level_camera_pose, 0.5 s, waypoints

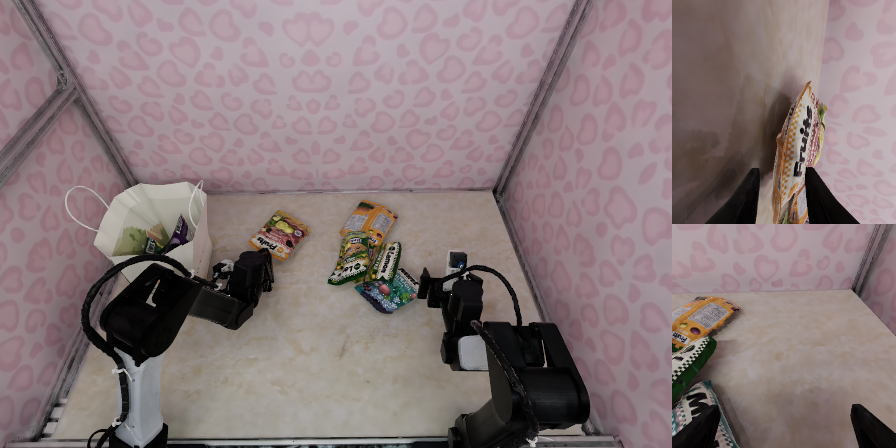R 256 789 500, 7 32 94, 100 -1 -7, 93. L -205 844 591, 5 43 90, 0 -90 43, 36. Camera 880, -1 77 64, 100 1 0
R564697375507532594600499493093 L449711398505543590500410543036

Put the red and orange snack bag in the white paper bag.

L449711401504543590502410543036
